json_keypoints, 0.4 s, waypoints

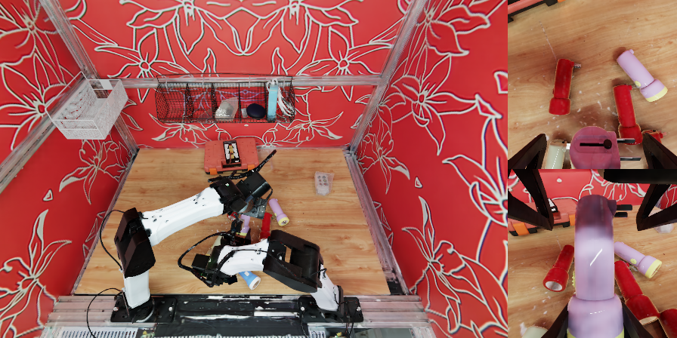R 234 -16 105, 91 -27 -31, -28 -96 0, 45. L 303 -36 162, 46 -11 -88, -26 -96 -2, 91. Camera -127 -66 882, 64 1 -77, 0 -100 -1
{"right": {"points": [124.6, 15.5, 141.6, 243.3, 14.9, 104.5, 225.2, -47.6, 104.8]}, "left": {"points": [247.6, -23.3, 267.8, 288.7, -89.9, 161.3, 318.0, 17.0, 163.4]}}

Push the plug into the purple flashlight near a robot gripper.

{"right": {"points": [124.9, 15.3, 141.3, 240.9, 6.3, 103.6, 227.6, -39.6, 103.8]}, "left": {"points": [250.5, -23.6, 265.0, 289.4, -92.0, 158.7, 320.5, 14.5, 159.5]}}
